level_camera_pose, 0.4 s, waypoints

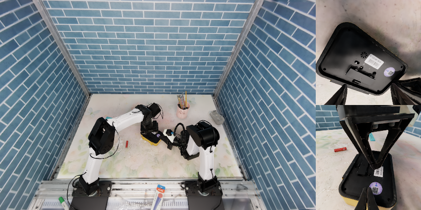R 32 845 430, -90 21 38, 39 -2 92, 0. L -35 818 457, 16 99 4, 99 -16 4, 64. Camera 899, 1 76 65, 100 -1 0
R508711357410521538539498592000 L491705364516599504599484504064

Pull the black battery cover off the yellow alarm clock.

R508713357411523539540500592000 L489708363500600501581500442078
